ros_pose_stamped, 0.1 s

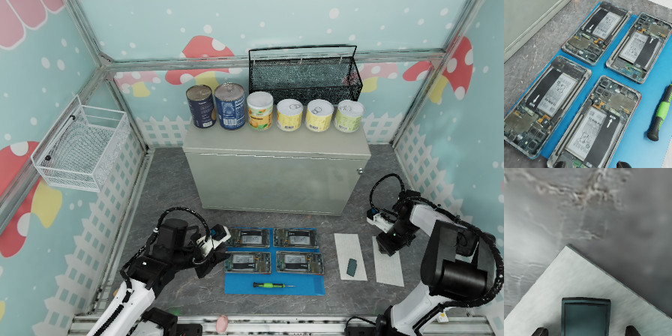R 275 -399 15, 0 0 -100, 49 -87 0, 45. L 201 144 153, 37 -69 -61, -88 -48 0, 27. Camera -91 35 908, 62 3 -78, 2 -100 -3
right_pose: {position: {x: 0.2753, y: -0.3994, z: 0.0154}, orientation: {x: 0.967, y: 0.254, z: 0.000, w: 0.002}}
right_gripper: {position: 0.0452}
left_pose: {position: {x: 0.2010, y: 0.1439, z: 0.1531}, orientation: {x: 0.772, y: -0.459, z: 0.376, w: 0.226}}
left_gripper: {position: 0.0270}

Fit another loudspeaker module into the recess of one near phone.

right_pose: {position: {x: 0.2745, y: -0.3987, z: 0.0134}, orientation: {x: 0.967, y: 0.256, z: 0.002, w: 0.001}}
right_gripper: {position: 0.0461}
left_pose: {position: {x: 0.2010, y: 0.1439, z: 0.1528}, orientation: {x: 0.772, y: -0.460, z: 0.376, w: 0.226}}
left_gripper: {position: 0.0283}
